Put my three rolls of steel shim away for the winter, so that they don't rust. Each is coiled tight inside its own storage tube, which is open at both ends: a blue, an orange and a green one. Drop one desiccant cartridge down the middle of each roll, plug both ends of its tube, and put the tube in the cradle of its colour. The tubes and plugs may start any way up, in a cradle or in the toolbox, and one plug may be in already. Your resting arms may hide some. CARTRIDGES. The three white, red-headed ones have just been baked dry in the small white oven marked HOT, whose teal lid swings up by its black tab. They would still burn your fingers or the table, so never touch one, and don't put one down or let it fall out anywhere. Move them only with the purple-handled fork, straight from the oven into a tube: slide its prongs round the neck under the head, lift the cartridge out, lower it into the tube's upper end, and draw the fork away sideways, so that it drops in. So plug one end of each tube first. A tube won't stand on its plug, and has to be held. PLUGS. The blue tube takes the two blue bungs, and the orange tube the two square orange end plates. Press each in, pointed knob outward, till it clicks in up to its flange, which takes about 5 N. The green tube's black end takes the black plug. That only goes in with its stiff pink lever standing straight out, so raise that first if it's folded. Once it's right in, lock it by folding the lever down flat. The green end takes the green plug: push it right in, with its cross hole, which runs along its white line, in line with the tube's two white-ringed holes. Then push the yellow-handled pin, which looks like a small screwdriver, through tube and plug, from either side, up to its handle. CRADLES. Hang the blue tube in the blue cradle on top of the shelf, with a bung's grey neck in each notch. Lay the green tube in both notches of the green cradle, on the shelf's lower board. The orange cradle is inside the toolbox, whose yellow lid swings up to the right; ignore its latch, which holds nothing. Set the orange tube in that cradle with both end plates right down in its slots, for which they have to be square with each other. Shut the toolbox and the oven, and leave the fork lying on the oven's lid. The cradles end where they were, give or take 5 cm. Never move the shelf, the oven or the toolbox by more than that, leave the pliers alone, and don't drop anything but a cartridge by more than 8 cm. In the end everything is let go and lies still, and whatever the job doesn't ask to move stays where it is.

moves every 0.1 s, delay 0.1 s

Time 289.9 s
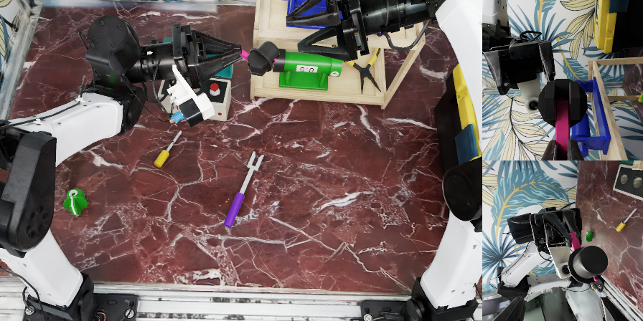C567 R521625352408538501538592501056 L503638354599491508509599510011

L498467494516501494490
L498470496513500495490
L499474497510500496490
L499477499509499497490
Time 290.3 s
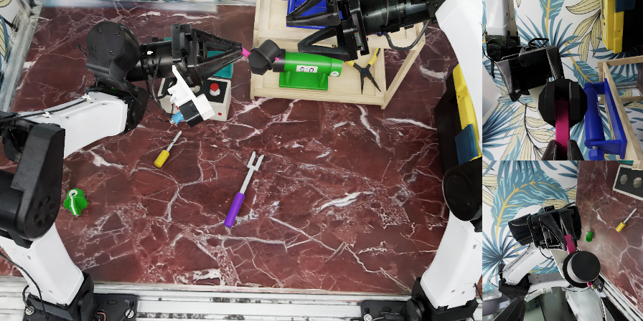C567 R521625352408539501539592501056 L503636354599486504513597519011

L499482499507499498490
L499488499504499498490
L499492499503499499490
L499493499
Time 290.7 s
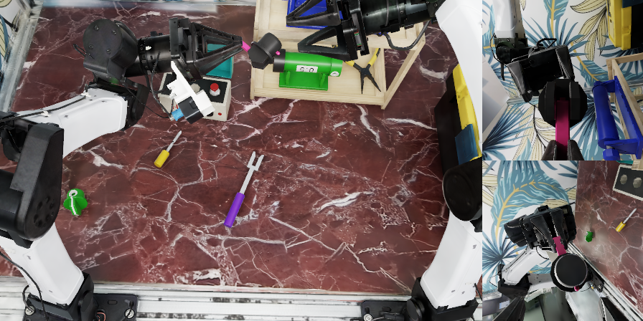C567 R521625352408539501539592501056 L503632354599484503515596524011

L499494500
L499495500
L499497501
hold
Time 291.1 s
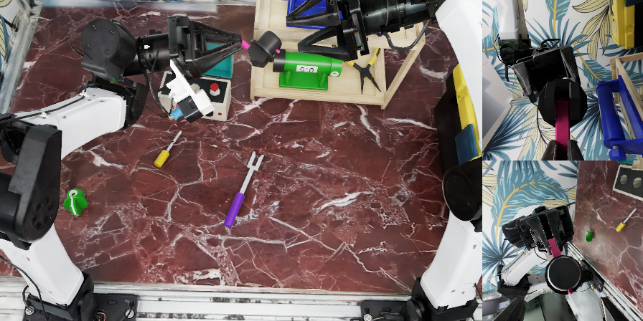C567 R521625352408539501539592501056 L502630353599483503515595526011

L500502502
L500502502
L500502501
hold
